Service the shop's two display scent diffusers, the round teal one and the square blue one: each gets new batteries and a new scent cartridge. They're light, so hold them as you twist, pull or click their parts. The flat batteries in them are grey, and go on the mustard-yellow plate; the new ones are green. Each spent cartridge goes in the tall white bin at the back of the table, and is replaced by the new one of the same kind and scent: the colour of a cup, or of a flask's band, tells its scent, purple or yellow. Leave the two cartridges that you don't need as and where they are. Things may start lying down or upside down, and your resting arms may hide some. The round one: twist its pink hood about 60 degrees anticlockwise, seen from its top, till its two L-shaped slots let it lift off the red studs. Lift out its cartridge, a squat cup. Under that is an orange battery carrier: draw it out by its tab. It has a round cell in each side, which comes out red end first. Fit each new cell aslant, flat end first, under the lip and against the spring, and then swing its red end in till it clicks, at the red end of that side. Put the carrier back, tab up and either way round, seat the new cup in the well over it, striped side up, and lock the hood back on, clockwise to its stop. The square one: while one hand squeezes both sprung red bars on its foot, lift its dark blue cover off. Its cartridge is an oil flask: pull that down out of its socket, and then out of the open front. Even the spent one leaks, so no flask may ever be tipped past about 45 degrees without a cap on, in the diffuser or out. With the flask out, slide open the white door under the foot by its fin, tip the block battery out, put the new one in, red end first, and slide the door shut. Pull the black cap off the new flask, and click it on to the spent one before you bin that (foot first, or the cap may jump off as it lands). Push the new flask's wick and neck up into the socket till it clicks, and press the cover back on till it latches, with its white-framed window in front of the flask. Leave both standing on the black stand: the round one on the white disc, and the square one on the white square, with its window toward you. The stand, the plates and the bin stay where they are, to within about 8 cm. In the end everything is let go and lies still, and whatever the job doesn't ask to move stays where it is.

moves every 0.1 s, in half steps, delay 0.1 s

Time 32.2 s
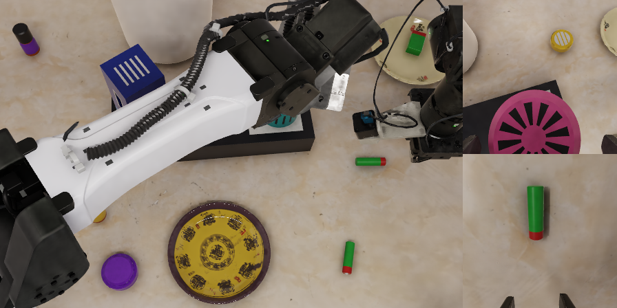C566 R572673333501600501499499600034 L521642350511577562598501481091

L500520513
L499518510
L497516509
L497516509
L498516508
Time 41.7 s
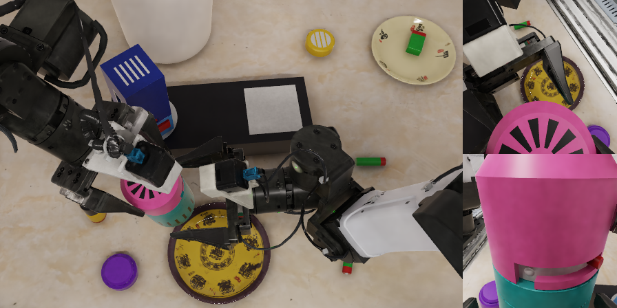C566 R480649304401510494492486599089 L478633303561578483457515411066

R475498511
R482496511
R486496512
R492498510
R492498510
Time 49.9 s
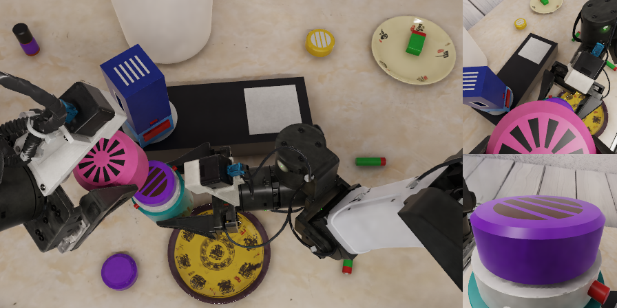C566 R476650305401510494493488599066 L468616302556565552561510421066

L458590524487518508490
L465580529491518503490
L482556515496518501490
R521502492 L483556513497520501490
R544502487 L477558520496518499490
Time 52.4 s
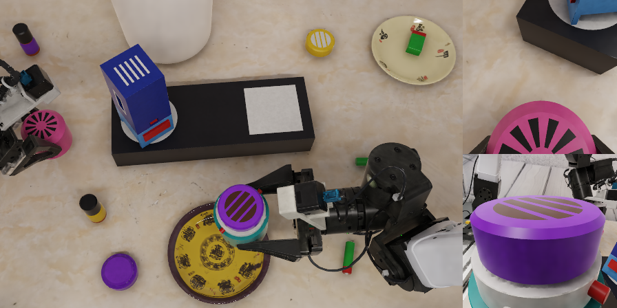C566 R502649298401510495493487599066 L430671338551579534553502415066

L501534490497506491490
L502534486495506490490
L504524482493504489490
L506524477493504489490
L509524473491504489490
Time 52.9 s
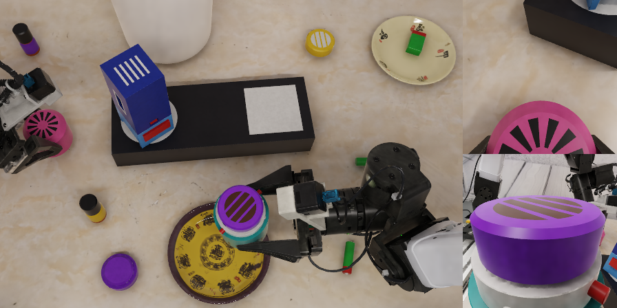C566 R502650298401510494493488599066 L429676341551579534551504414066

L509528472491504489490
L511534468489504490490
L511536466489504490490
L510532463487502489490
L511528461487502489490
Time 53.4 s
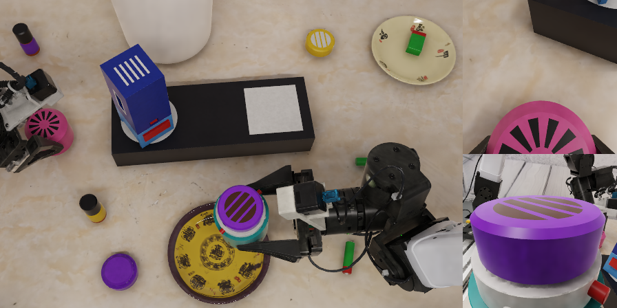C566 R502650298401510494493488599066 L429678343551578536551506414066

L510522463487502489490
L511522461487502489490
L511522461487502489490
L511522461487502489490
L509518465487502489490
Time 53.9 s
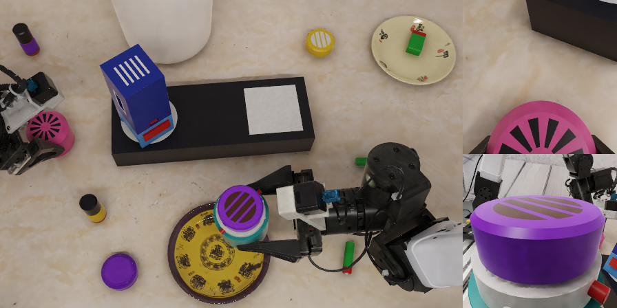C566 R502650298401510494493488599066 L429679342551578535551505414066

L507510477490502492490
L506510481491502495490
L506510483492502498490
L502508486494502500490
L502508488
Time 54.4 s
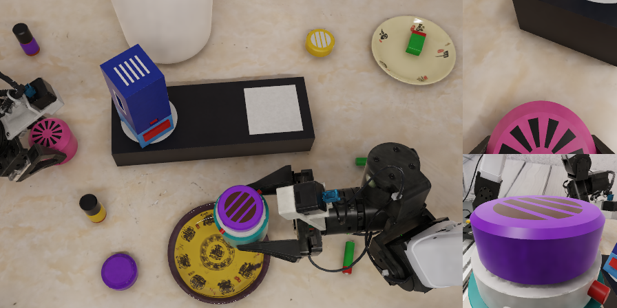C566 R502650298401510494493488599066 L430679339555577533550501414066

L501508492
L501508492
L498508493
L498508493
L498508493
L500508494
L500508494
L500508494
L498506493
L498506493
L498506493
L500506494496498501521
L500506494496498501521
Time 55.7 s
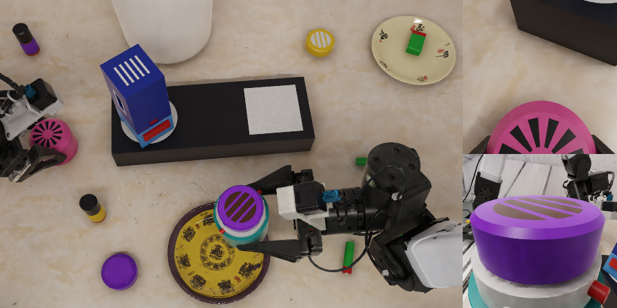C566 R502649298401510494493488599066 L430680339555577532550501413066

L499506496497498501519
L496482520511500499500
L495472534516500501500
L496472532516500501500
L480450523516500501500
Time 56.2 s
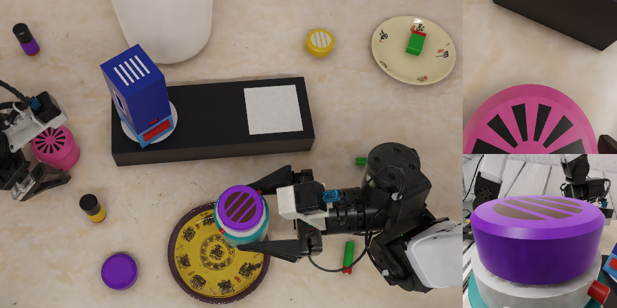C566 R502649298401510494493488599066 L430684334555579525550492414085

L463428511516500501500
L449412496513500500500
L447408481509502499500
L471438478505506497500
L496464480502508494500
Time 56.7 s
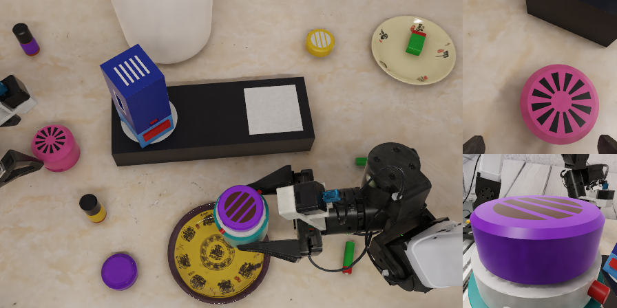C566 R502649298401510494493488599066 L421673335552579532553499415085

L511482485500508494500
L513484494502506492500
L511484499506506494500
L509482503506506494500
L507484504506504496500
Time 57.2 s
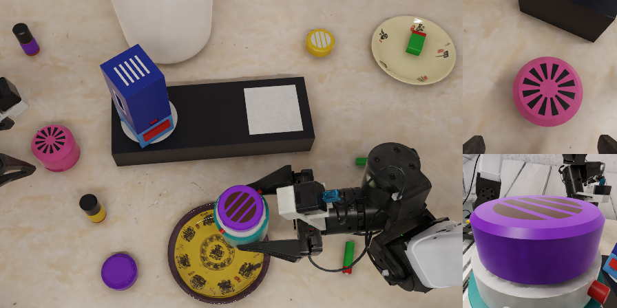C566 R502649298401510494493488599066 L421671333553579529552497415085

L504486506505502497500
L503490505
L501494503
hold
hold
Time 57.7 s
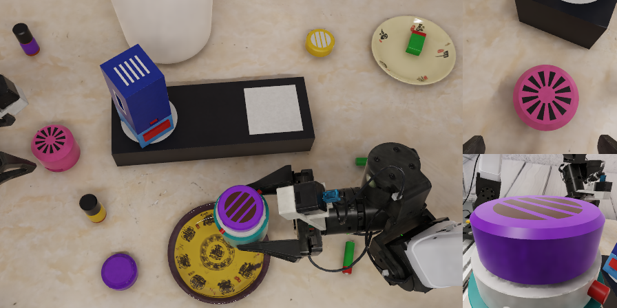C566 R502649298401510494493488599066 L422669333555577530550498414085

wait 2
L515480486500502500500
L532460473501506498500
L545444458501508498500
L540462461497508497500
L545470454492508493496
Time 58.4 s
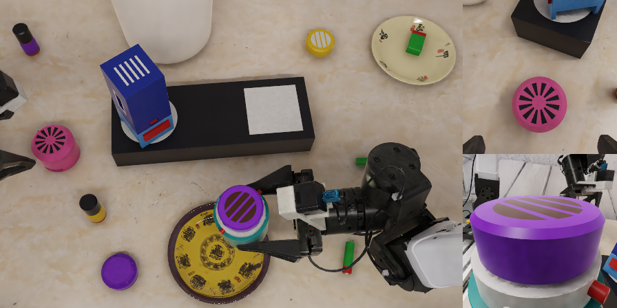C566 R502649298401510494493488599066 L425661331555576533548504412085

L547474446488506492500
L558464439488508492500
L546472450489506494500
L544474449487506494500
L545474447485504493500
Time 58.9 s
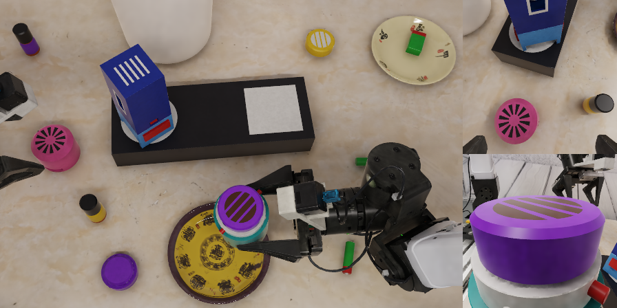C566 R502649298401510494493488599066 L433651325558575531542505409082

L552460444487506494500
L540468456489504494500
L539466458489504494495
L541462459489504494495
L551450454491506495500
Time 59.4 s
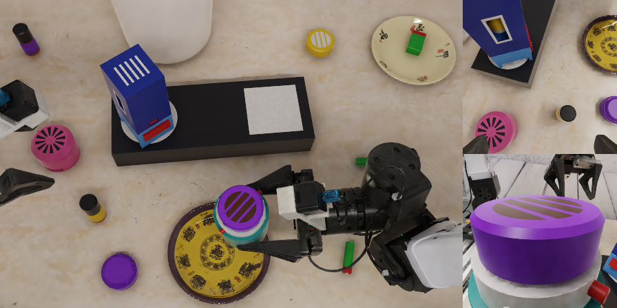C566 R502649298401510494493488599066 L441644317561574526537502407079

L537460464493504496500
R475500505497496501490 L537460464491502495500
R451498507495492503490 L538462462489502494500
R430498513491490503490 L549452455491506495500
R445500514491494503490 L534462467492502498500
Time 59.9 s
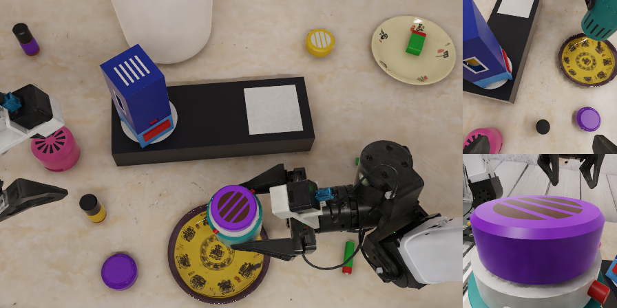C566 R498649298401509491490488599066 L449634309565573523531502405078

R446498516491498503490 L534462467492502498500
R442498517489496503490 L537462464490502499500
R425498517489494503490 L545452458491504497500
R442500517489496501490 L531464470492500499500
R440502516489496501490 L511486487491496501500
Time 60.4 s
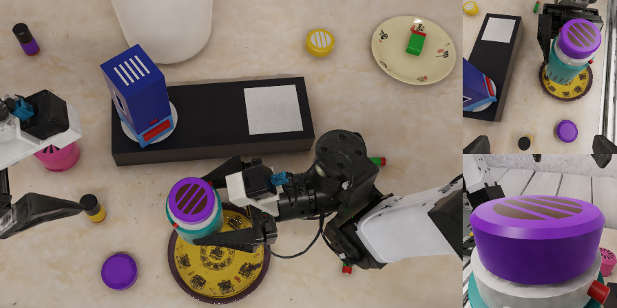C566 R486648299402506483483491598066 L458622302569570519524502403078

R437506517487496500490 L498508499491492503500
R427506516487494502490 L496514505492494506500
R448508512487498500490 L496514507494494504500
R458506513489500501490 L496514507494496504500
R462504513490500499490 L498512508494496504500
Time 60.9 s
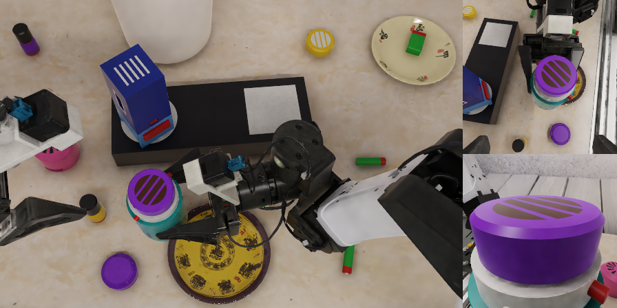C566 R475648300403504477477495597066 L459620300569570518526500403078

R458504513492498499490 L498512506496498505500
R460506512492500499490 L499508504
R467512510491500497490
R472516510491502497490
R473516510491502497490
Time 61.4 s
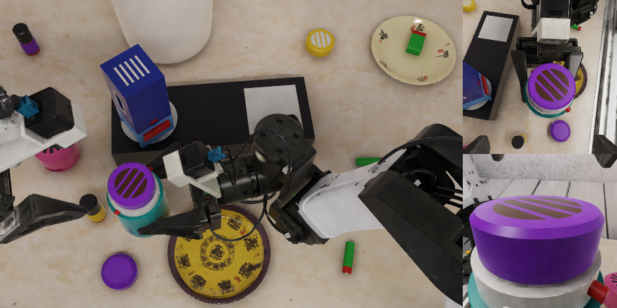C566 R469646301403502474474497597066 L459622301567572518527499404078

R472514510492502498490
R471512512492502498490
R475512511494502498490
R482512511494504498490
R489516509492504498490
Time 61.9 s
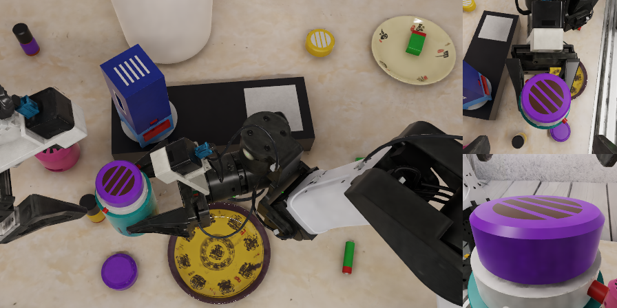C566 R466646302404501472472498596066 L459622301567572518527499404078

R489514507493504496490
R489514507495504496490
R491512508497504497490
R491512508497504497490
R494510506
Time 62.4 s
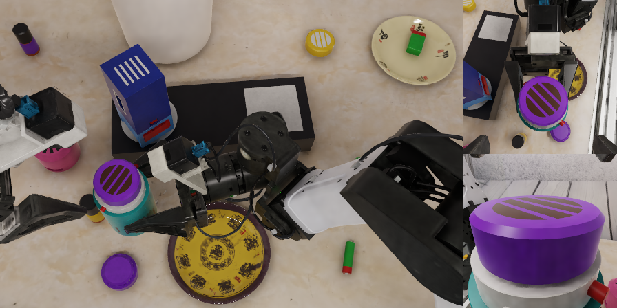C566 R465647302404501473473499596066 L459622301567572518527499404078

R497506503
hold
hold
hold
hold
